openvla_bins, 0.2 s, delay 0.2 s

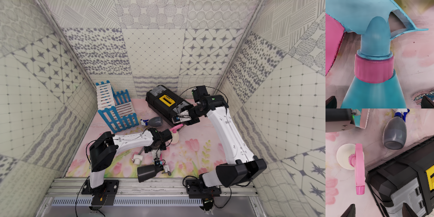R 120 59 633, -40 35 85, -32 -92 23, 52. L -56 283 759, -8 52 85, -99 9 -15, 94. Camera 802, 0 -64 -77

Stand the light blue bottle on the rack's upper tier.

128 128 128 128 128 128 137 128 129 128 127 128 129 255
